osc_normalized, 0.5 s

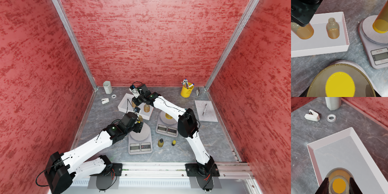R 452 142 158, 51 55 -66, 74 -68 0, 26. L 255 109 169, 67 -34 -66, -45 -89 0, 66. Camera -129 55 872, 65 0 -76, 0 -100 0

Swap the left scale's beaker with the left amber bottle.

[-0.275, -0.264, 0.061, -0.008, -0.001, 0.043, 0.74, 0.307, 0.194, 0.015, -0.004, -0.010, 0.054, -0.15]
